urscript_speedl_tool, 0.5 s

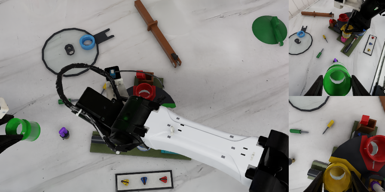R -51 729 279, -10 86 49, 98 -1 21, 44. L -269 631 205, 66 62 42, 54 0 -84, 44. Camera 853, 1 91 41, 100 -1 0

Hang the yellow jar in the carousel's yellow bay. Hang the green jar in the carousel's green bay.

speedl(in_tool([-0.002, 0.000, 0.004, 0.00, 0.00, 0.00]), a=5) # right
rq_move(255) # right
speedl(in_tool([0.000, 0.000, 0.000, 0.00, 0.00, 0.00]), a=5) # left
rq_move(255) # left
